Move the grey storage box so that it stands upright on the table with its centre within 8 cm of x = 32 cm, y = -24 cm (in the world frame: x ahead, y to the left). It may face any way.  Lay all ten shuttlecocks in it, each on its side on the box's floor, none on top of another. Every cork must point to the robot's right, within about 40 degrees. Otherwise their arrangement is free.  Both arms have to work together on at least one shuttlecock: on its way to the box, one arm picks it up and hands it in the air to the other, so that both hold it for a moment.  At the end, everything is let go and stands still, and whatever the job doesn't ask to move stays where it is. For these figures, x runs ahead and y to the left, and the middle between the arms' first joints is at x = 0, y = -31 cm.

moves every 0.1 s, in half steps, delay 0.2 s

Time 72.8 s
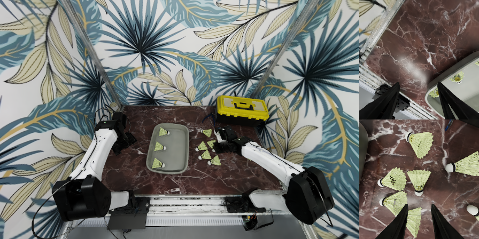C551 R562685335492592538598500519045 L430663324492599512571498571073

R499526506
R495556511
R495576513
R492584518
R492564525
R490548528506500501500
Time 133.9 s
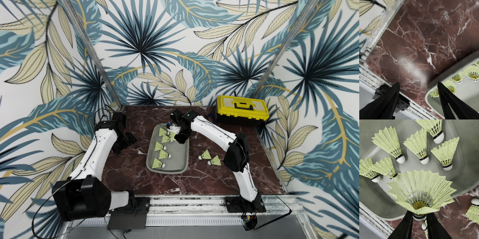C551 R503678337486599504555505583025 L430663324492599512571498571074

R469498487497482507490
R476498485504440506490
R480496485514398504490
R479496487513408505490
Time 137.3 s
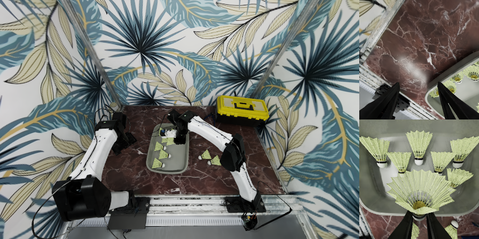C551 R500678335482598501508500600025 L430663324492599512571498571074

R502558501
R503558499
R502558501501496503490
R496558509506496507490
R499548506505496504490
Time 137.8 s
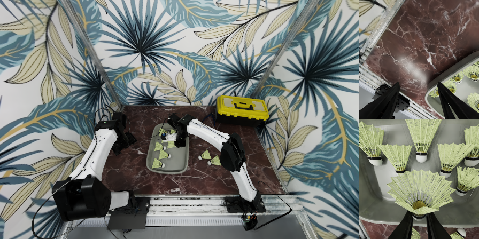C551 R501687334484599499507502600025 L430663324492599512571498571074

R499538508505498504490
R495528513506500507490
R499534508
R502536505
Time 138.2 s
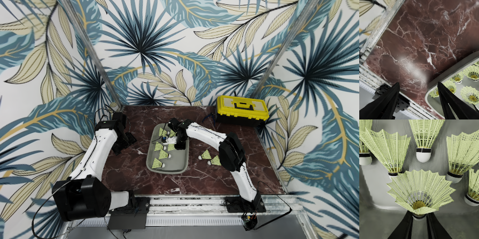C551 R500696334483598500505501600025 L430663324492599512571498571074

R501528507
R502524505
R507526503
R509526499
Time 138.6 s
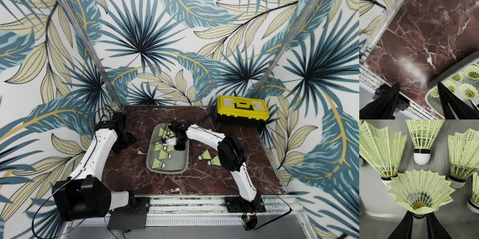C551 R499699335481598501505500600025 L430663324492599512571498571074

R509520499499500497514
R511516500499500497513
R511514500499500497510
R511514500
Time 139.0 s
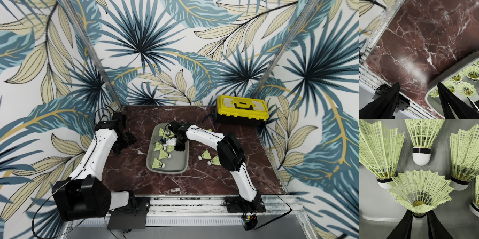C551 R499700335481598502505499600036 L430663324492599512571498571074

R512514498
R512512498
R512486498
R512458498
R512436498495510496500
R508420501494518498500
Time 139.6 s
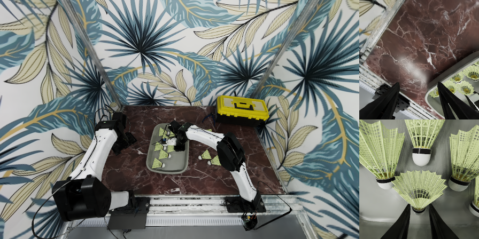C551 R500700335481598501505500600036 L430663324492599512571498571074

R512430497491532496500
R518446493486544492500
R524458489484552491500
R526462489484558491500
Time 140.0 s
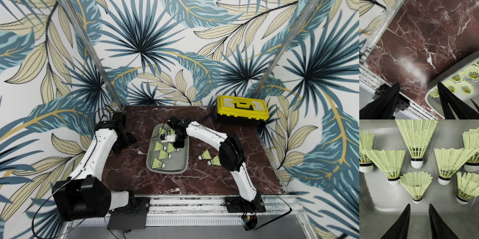C551 R498690336481598501514501599036 L430663324492599512571498571074

R529472488483560488500
R530470491485562489500
R533468494487562490507
R537474494487562490507
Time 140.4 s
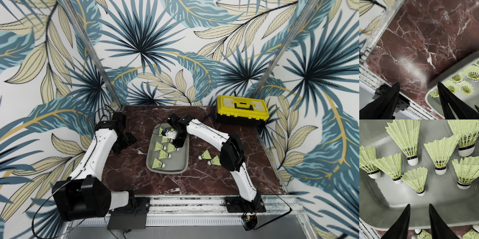C551 R499685335483599499538508592036 L430663324492599512571498571074

R542472494489564489500
R543468497491564490500
R545466497493564491500
R547462496495564491500
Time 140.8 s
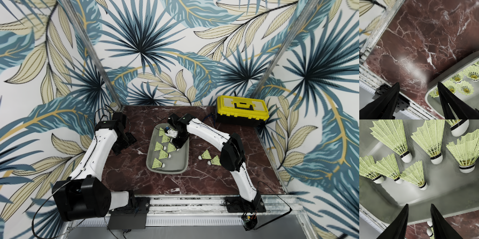C551 R501684332487599495561512578043 L430663324492599512571498571074

R552462496495564491500
R552466496495564491500
R552470496496564490500
R553474494496564490500
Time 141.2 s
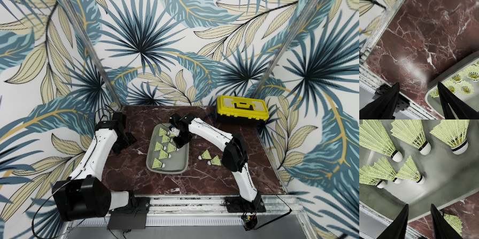C551 R505682332489599494582513556043 L430663324492599512571498571074

R553476494496564490500
R553476494498564490500
R551476498498566488500
R551476498498566488500
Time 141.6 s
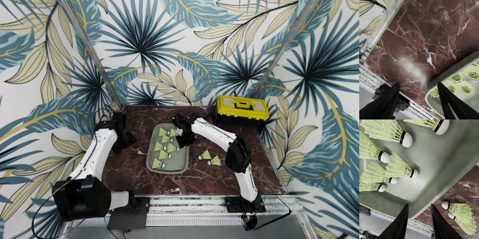C551 R509682330491599492593512534043 L430663324492599512571498571074

R550478500500564489500
R554480497498564488500
R554480497499564487500
R551480498501564487500
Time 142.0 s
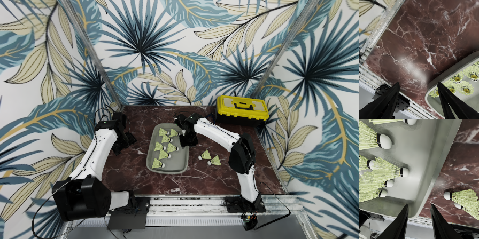C551 R513682330493599490599508507043 L430663324492599512571498571074

R552482496501564487500
R554482495501564487500
R554482497501564487500
R551484498502564486500
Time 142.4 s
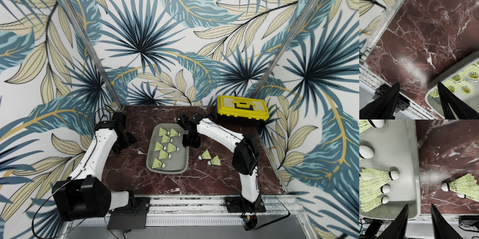C551 R517682329495599488598503479043 L430663324492599512571498571074

R550486500502564486500
R551490498502564486500
R554490497503564484500
R553490499504564484500
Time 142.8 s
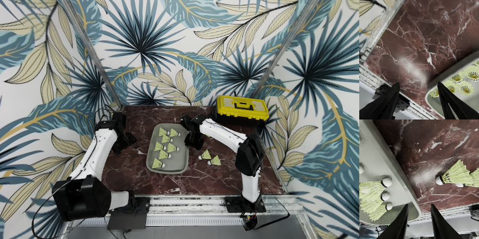C551 R522682328496599487589497454043 L430663324492599512571498571074

R550490500504562484500
R551492498504562484500
R551494498504564484500
R549496497505562483500
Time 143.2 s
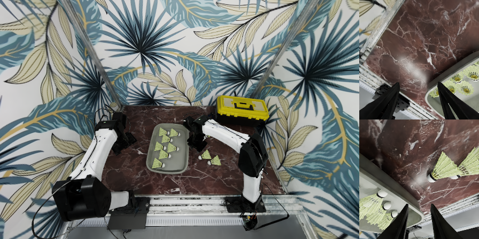C551 R528684327498599485570491429043 L430663324492599512571498571074

R541492500506548485500
R538492503507544488500
R538494503507540488500
R541494500505542487500
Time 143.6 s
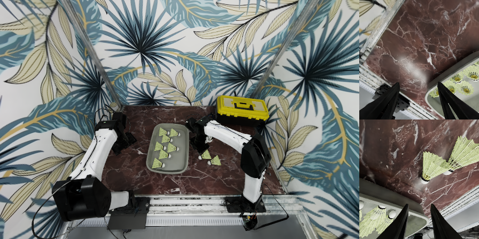C551 R530685327499599485555488417043 L430663324492599512571498571074

R536492502505532487500
R536492502505532487500
R537494500505534487500
R539496499505534487500
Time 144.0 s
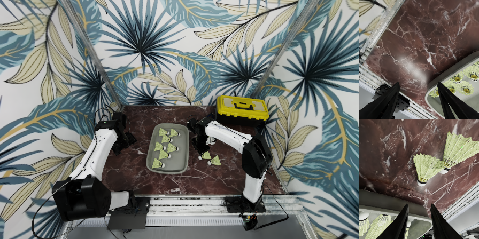C551 R533687327499599484540486409043 L430663324492599512571498571074

R537492500505526487500
R530488502507518490500
R527486503508512491500
R527486503506510492500
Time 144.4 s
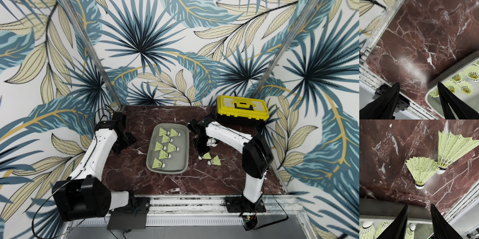C551 R534688326500599484531485406043 L430663324492599512571498571074

R528484501506508492500
R528484501506508492500
R528484501506506492500
R528484501506506492500
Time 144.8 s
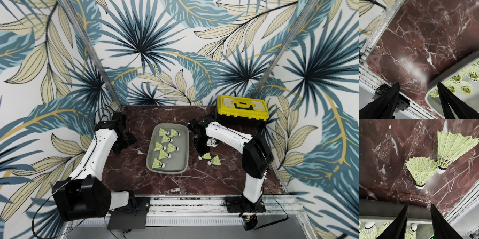C551 R534688326500599484530485406043 L430663324492599512571498571074

R528484501506506492500
R528484501506506492500
R528484501506506492500
R528484501506506492500
R524486499505506493500
R519494497501504494500
R513500495498502495500
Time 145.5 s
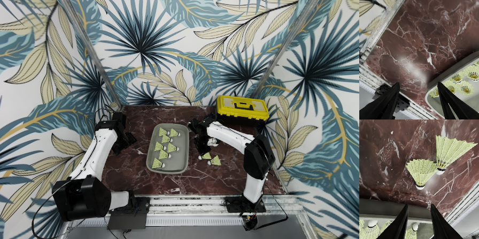C551 R536686327501599488528488405043 L430663324492599512571498571074

R509504495
R507504494
R507504494
R507504494
R507504494
R507504494
R507504494
R504504495
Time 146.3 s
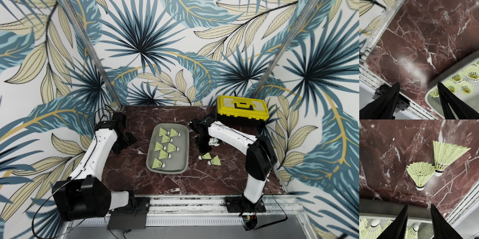C551 R537685327502599488527487404043 L430663324492599512571498571074

R503502497
hold
hold
R501532498
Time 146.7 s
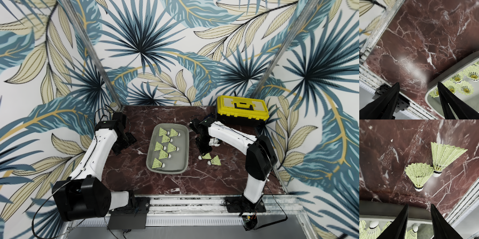C551 R538686327503599487527486405043 L430663324492599512571498571074

R502562496
R498564499
R491566507
R486568513505498504500
R487570510
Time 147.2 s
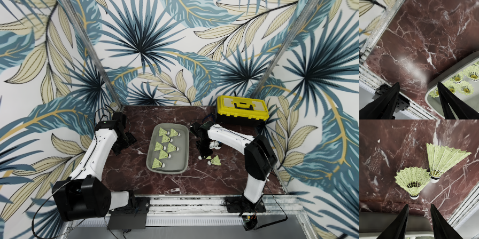C551 R540692324504599485526485405043 L430663324492599512571498571074

R490564509
R487548510
R487538510
R491532507
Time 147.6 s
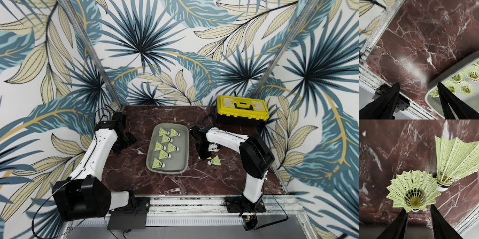C551 R540700324504599485526485405043 L430663324492599512571498571074

R493532506
R494526504502500501469
R492522503500498500469
R494520504500498500483
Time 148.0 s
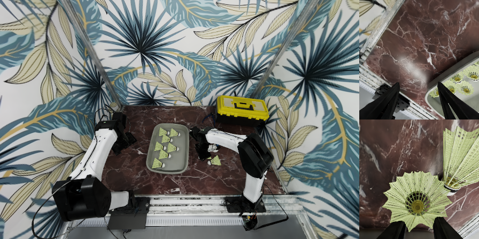C551 R539703325503599487527486405027 L430663324492599512571498571074

R494518504500500500487
R494518504500500500487
R494518504500500500487
R494490504
R494460504
R494440504500490500490
R494424504501482503490
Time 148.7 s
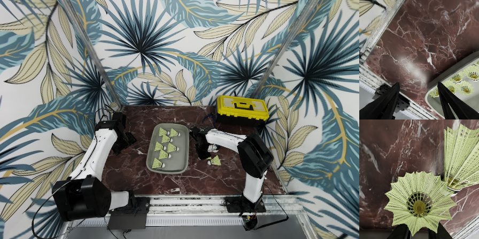C551 R540702325503599486526486404026 L430663324492599512571498571074

R498428499500466504490
R500436496500452504490
R500446496499442506490
R497450497501438507490
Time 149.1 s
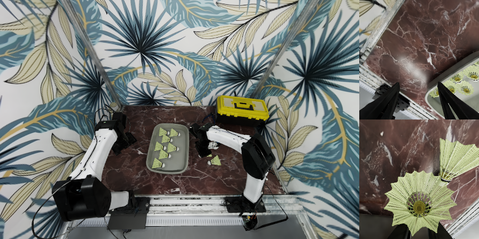C551 R539694326503599487535487407026 L430663324492599512571498571074

R493450495501436507490
R489448495503434508490
R480448496503432508490
R477450492502432510490
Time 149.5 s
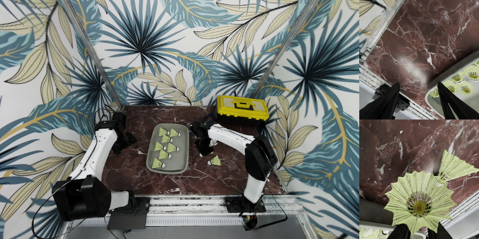C551 R539689325505599487558486420026 L430663324492599512571498571074

R473456491502432510490
R472460490502434510490
R468462488503434508490
R465464490504434510490
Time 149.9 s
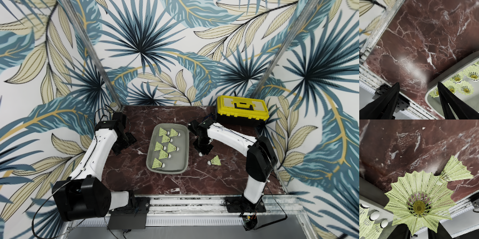C551 R535685323506599488579488441026 L430663324492599512571498571074

R463468491505434509490
R463474491503434508490
R463476491503434508490
R461482490503434508490
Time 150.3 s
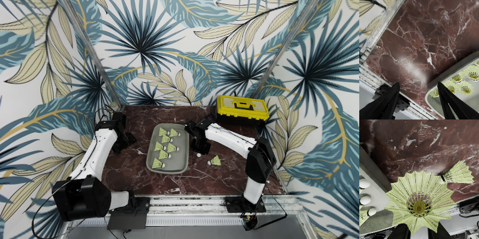C551 R530681320506599490595492469026 L430663324492599512571498571074

R461488490501434507490
R460490492501434507490
R457492493501434507490
R458498491499434506490
